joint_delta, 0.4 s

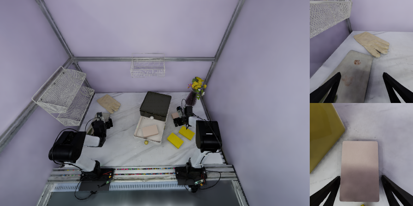R joints -2 100 51 -11 -11 -19, 390 -286 21, 48 17 -86, 33 -94 0, 90. L joints -2 92 18 51 -20 -1, 372 344 75, 88 31 -37, 28 -95 -11, 95. Camera -122 -59 891, 63 -2 -77, -2 -100 1

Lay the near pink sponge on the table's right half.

R497376552267476425501
